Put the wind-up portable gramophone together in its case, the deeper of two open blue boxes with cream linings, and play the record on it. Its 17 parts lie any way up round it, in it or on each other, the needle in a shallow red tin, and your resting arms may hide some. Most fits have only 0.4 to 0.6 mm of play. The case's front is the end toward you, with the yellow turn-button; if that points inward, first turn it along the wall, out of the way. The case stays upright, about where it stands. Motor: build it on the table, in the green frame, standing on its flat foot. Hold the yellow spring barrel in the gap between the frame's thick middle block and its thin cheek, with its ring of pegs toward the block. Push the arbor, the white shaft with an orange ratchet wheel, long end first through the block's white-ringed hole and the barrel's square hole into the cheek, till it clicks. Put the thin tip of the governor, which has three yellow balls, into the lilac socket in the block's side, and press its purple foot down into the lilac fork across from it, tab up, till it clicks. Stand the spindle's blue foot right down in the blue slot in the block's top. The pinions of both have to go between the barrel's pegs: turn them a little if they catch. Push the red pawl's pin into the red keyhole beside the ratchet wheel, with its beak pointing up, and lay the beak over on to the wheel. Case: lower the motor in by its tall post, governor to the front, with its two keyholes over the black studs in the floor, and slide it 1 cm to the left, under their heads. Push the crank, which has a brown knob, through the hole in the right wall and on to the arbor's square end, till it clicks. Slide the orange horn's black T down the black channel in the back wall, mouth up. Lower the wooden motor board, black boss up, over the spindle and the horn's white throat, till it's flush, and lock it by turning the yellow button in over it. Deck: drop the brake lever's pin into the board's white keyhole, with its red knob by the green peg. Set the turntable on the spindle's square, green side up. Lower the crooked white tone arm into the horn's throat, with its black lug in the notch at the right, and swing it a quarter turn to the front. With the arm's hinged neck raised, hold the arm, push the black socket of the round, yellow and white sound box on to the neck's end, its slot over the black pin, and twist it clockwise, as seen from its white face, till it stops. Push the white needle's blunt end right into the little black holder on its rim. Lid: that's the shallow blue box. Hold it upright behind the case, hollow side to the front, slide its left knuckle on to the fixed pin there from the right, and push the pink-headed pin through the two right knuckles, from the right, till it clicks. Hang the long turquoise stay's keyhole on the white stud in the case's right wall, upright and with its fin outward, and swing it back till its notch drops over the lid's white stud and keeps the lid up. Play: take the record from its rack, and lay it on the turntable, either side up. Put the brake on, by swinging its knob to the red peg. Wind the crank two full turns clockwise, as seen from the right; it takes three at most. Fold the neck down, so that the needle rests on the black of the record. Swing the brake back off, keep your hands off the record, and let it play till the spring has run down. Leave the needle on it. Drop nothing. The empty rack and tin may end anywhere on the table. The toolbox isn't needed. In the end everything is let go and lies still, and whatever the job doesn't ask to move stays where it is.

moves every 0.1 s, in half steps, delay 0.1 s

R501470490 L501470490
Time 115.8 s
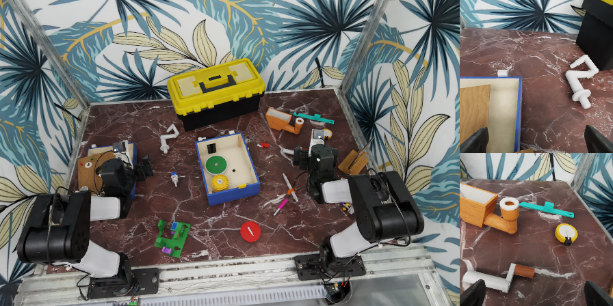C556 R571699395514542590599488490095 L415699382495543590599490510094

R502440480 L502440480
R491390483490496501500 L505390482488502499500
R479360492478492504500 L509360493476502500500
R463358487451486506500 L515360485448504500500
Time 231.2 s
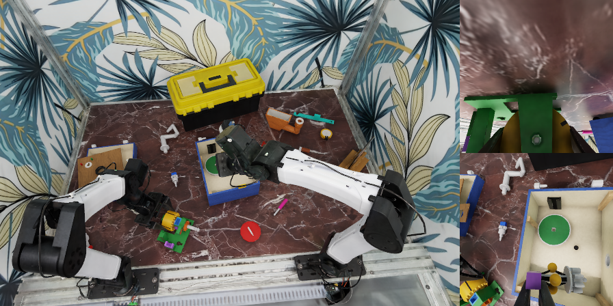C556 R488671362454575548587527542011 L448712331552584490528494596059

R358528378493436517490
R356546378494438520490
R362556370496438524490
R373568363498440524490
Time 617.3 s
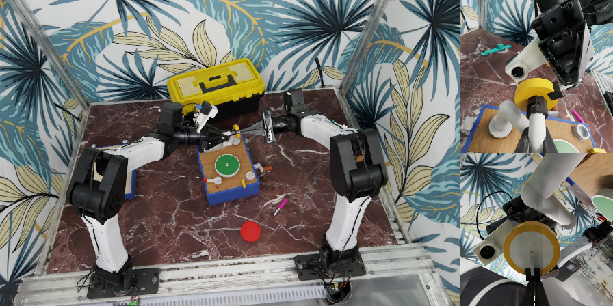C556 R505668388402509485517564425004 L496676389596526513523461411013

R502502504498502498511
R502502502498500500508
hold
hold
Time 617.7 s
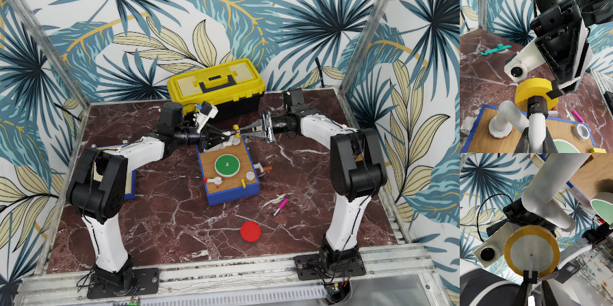C556 R505669388402510485517564425015 L496676388596526513523461411013

hold
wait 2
R512496501
R522496504
R530496504
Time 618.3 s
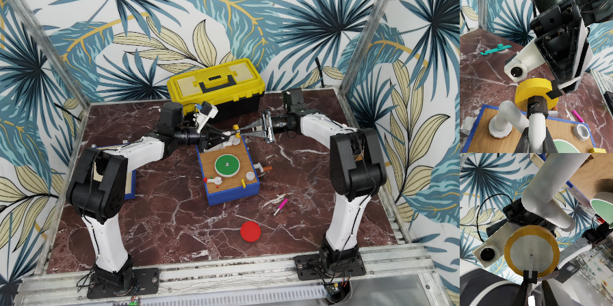C556 R505669389402510485518563425015 L496676388596526513523461411013

R534496503
R529482488500496506500
R522468480501494510500
R516462477501494512500
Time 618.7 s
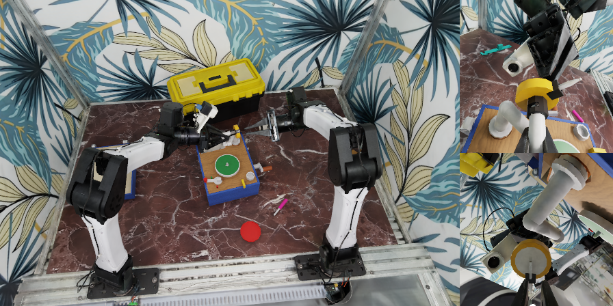C556 R510673392402516488519562424015 L496676388596526513522461411013

R518462481499494514500
R517464485499496514500
R513462487499496514500
R507462483499498514500
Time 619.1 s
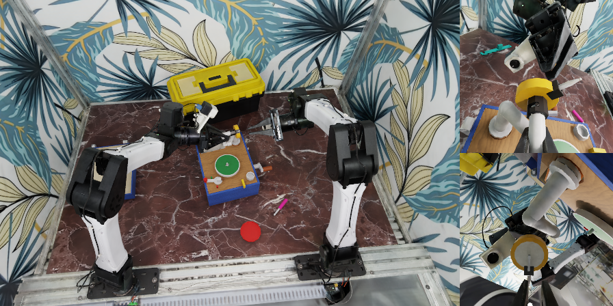C556 R513673392402517487521563425015 L496676388596526513522461411013

R501458484499498516500
R499460488499498516500
R499458490499500516500
R499458492499500516500
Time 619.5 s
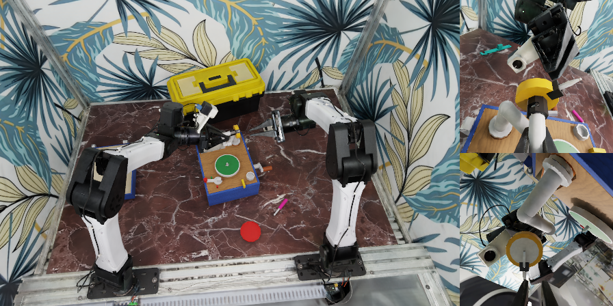C556 R514673391403517485522562425015 L496676388596526513522461411013

R499460494499500516500
R499462494499500514500
R498466496501500512500
R500474498501502510500
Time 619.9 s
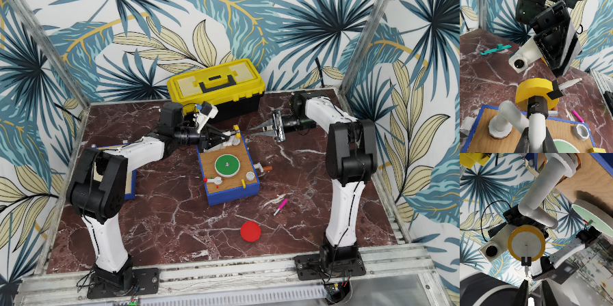C556 R513671390402513485520562424015 L496676388596526513522461410013

R500482500503500506500
R500488500
R500494498
hold
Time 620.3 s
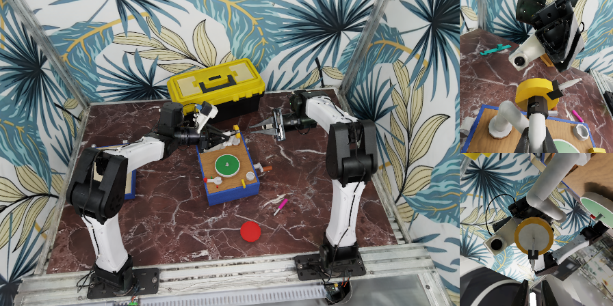C556 R513669390402510485517563424015 L496676388596526513522461410013

hold
hold
L500500500498500500514
L500500500498500500512
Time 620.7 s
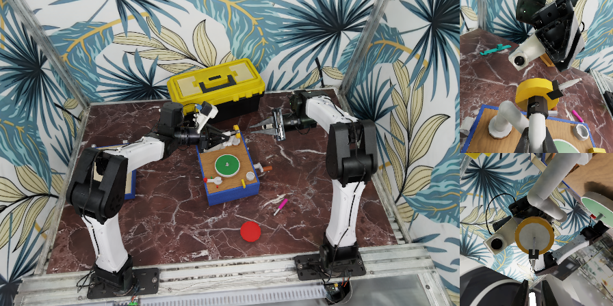C556 R513669390402509485517563425015 L496676388596526512522461411013

L500500500500500500510
L500486506508500499500
L501476508512500497500
L501474508512500497500
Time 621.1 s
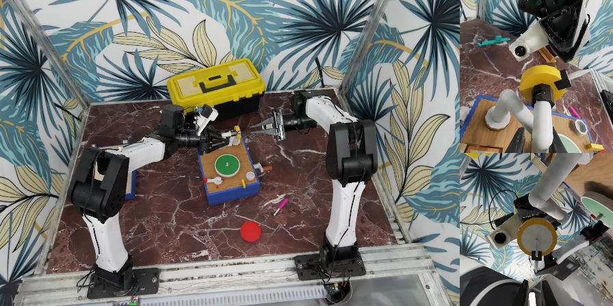C556 R513668390402509485517563425015 L496679387595528511523456413025

L501476508512500497500
L501476508512500497500
L486474505510500497500
L470474500508500499500
L444472495504498498500
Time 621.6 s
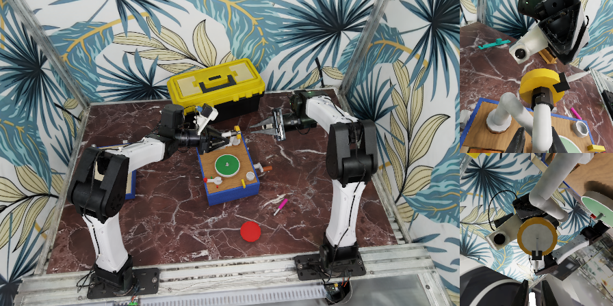C556 R513668390402509485517563425015 L496678388596527511522458412025

L418468493500496500500
L401486504477480506500
L401508514457466510500
L404534516441454513500
